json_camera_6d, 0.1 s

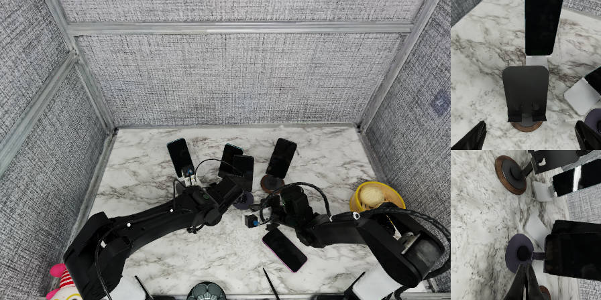R 91 192 901, -72 -6 70, -4 -99 -12, 0. L -101 147 851, -34 -8 94, 89 -36 29, 91. Camera 896, -1 -64 -77
{"right": {"position": [0.091, 0.192, 0.901], "rotation": [-0.697, 0.113, -0.708, -0.037, -0.992, -0.122], "gripper": 0.000}, "left": {"position": [-0.101, 0.147, 0.851], "rotation": [-0.310, -0.930, -0.198, 0.886, -0.358, 0.293], "gripper": 0.091}}

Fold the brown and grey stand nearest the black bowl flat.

{"right": {"position": [0.052, 0.185, 0.900], "rotation": [-0.571, 0.351, -0.742, -0.181, -0.935, -0.304], "gripper": 0.000}, "left": {"position": [-0.101, 0.147, 0.851], "rotation": [-0.312, -0.929, -0.199, 0.885, -0.360, 0.294], "gripper": 0.092}}
